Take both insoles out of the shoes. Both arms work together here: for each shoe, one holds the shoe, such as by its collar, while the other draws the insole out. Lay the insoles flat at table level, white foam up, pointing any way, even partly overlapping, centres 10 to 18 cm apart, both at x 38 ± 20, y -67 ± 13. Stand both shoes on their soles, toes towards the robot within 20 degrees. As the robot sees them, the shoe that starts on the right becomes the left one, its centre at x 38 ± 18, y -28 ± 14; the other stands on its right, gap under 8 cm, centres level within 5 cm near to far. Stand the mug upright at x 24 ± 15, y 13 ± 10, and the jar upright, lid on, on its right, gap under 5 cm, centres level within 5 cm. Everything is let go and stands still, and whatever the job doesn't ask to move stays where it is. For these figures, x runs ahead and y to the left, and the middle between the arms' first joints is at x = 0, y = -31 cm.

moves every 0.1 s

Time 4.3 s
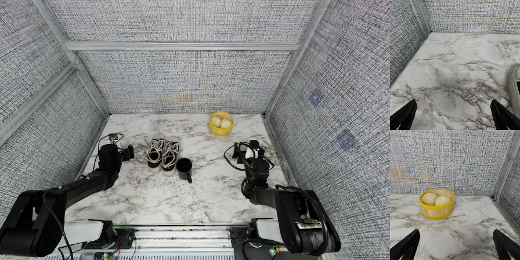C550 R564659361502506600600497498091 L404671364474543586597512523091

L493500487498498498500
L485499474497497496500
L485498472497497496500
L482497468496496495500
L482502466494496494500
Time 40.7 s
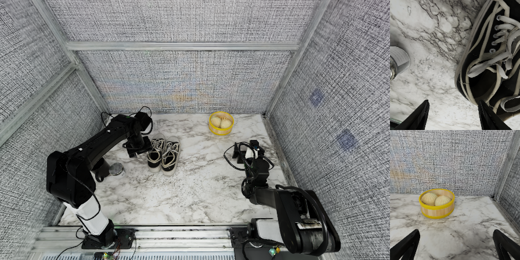C550 R564659361502506600600497498091 L436671351492599507590505543060

L506494501500497504500
L506494501500498504500
L507494501500498504500
L507494501500498505500
L504494500500498505500
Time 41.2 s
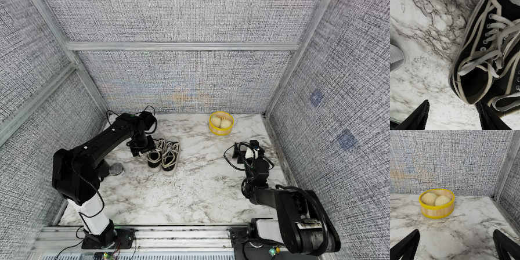C550 R564659361502506600600497498091 L439671352491599506589505544060

L501494499500498504500
L498494498500499504500
L497494499500499504500
L497494499501499504500
L497494499501499504500
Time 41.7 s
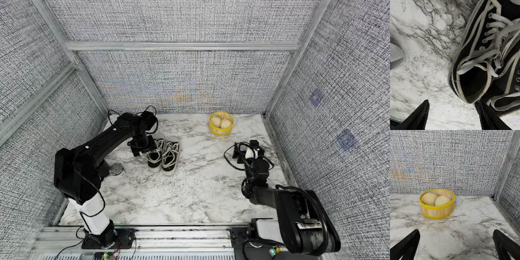C550 R564659361502506600600497498091 L440670352490599506589507545060

L498495499501499503500
L499496499
L499498500
hold
hold
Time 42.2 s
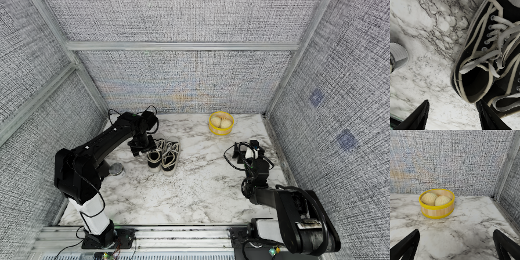C550 R564659361502506600600497498091 L439669352487599506588509546060

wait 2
L502511497495499497500
L503523495490498494500
L503535494489498494500
L503543494490498494500
L501545494493499495500
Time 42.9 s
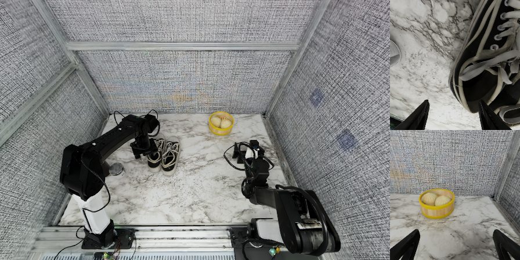C550 R564659361502506600600497498091 L440676351489599498588511546060

L501542497496499496500
L502532501499499496500
L500527501500499496493
L498524500500500496493
L497523498499500497500
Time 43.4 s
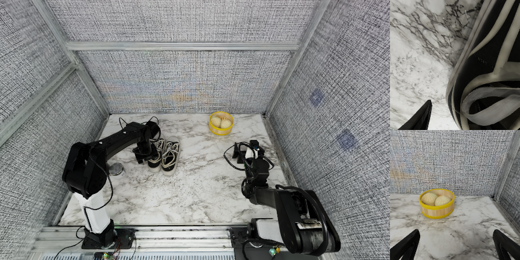C550 R564659361502506600600497498091 L439688349490599496588511547053

L498518499499500497500
L498517499499500497493
L497517497499500497493
L496518495498500498500
L496518495498501498500
